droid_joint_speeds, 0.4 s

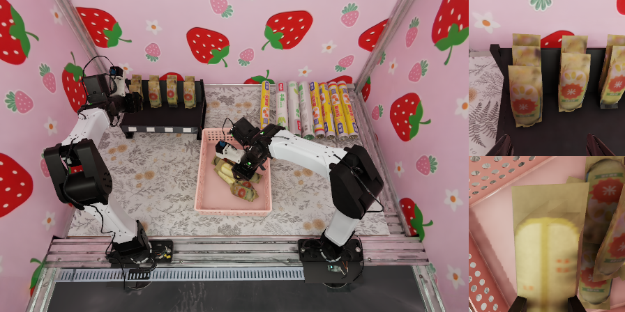R joints 46 100 74 -50 -13 -14, 234 -14 99, 2 34 -94, 87 -46 -15, 31. L joints 14 102 79 -15 17 10, 504 378 190, 80 -11 -59, -10 -99 5, 63. Camera -167 -3 889, 51 1 -86, -1 -100 -1

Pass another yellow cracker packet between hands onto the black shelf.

[-0.09, -0.18, -0.26, 0.34, -0.43, -0.03, 0.69, 0.02, -0.31, -0.25, -0.12, 0.43, 0.05, 0.32]
